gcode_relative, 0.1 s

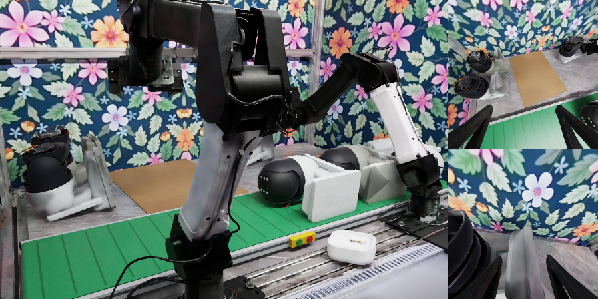R 599 -267 130, 94 -4 -33, 2 -98 18, 69. L 334 263 315, 78 -25 -58, -31 -95 0, 96. Camera -436 544 411, 81 -51 -27, -53 -85 1

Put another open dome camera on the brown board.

T1 G91 G1 X0.4 Y0.2 Z-0.2 A0.0 B0.0 C0.2 S70.1
T2 G91 G1 X0.0 Y0.0 Z0.0 A0.0 B0.0 C0.0 S96.0
